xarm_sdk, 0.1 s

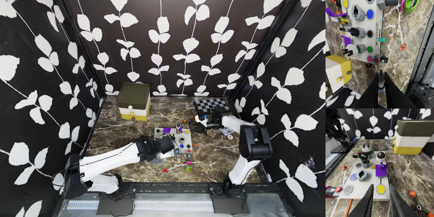R 332 -127 142, 3 94 -33, 100 -3 0, 33. L 155 85 172, 36 -12 -93, -93 -5 -36, 14. Camera -118 68 886, 63 -1 -77, 0 -100 1
right.set_servo_cartesian([332.0, -127.1, 142.3, -179.8, -70.6, 88.2])
right.set_gripper_position(306)
left.set_servo_cartesian([154.7, 85.5, 172.4, -159.0, -7.7, -89.7])
left.set_gripper_position(125)

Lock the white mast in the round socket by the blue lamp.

right.set_servo_cartesian([332.0, -127.1, 142.4, -179.8, -70.7, 88.2])
right.set_gripper_position(315)
left.set_servo_cartesian([170.3, 63.5, 209.8, -153.0, -20.1, -80.0])
left.set_gripper_position(0)
